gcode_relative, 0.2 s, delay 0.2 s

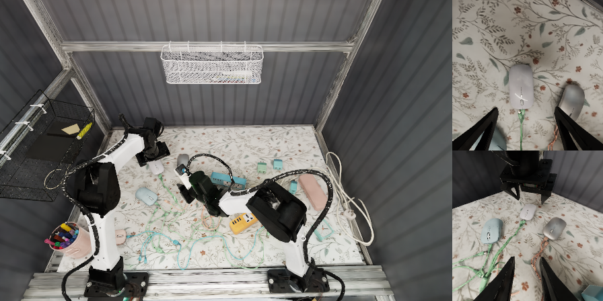R 341 106 103, 61 66 -44, 74 -67 2, 39. L 483 248 88, 33 13 -93, 45 -89 3, 87. Camera -124 -63 885, 63 -1 -78, -2 -100 0

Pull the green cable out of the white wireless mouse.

T1 G91 G1 X0.6 Y1.3 Z2.0 A0.3 B-0.2 C-0.2 S38.6
T2 G91 G1 X0.2 Y-0.3 Z0.2 A0.1 B0.2 C0.2 S87.6
